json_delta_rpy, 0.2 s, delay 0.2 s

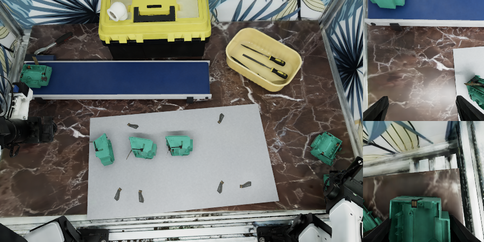R 128 -470 28, 20 -52 -83, -97 4 -26, 69. L 289 395 144, 42 -1 -91, 0 -100 1, 92. Camera -4 6 871, 39 -1 -92, -2 -100 0

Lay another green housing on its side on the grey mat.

{"right": {"position": {"x": -0.1, "y": 1.0, "z": -2.0}, "rotation": {"roll": 0.0, "pitch": 0.1, "yaw": 0.0}, "grip": 0.62}}
